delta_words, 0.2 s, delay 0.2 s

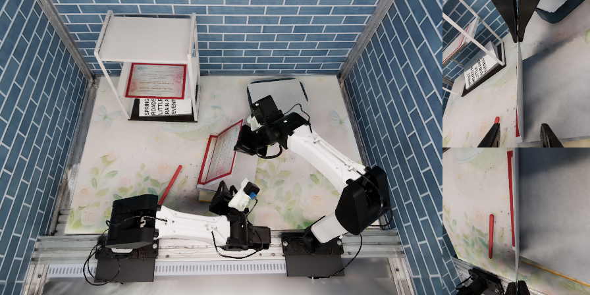R 69 785 407, -56 82 12, 80 57 -18, 2. L 34 798 276, -4 34 94, 79 58 -18, 36. Camera 963, 2 89 46, 100 -2 0

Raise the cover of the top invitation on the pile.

R right 4 up 1 near 2 tipaway 0 close 2 L down 14 away 29 tipaway 0 close 36
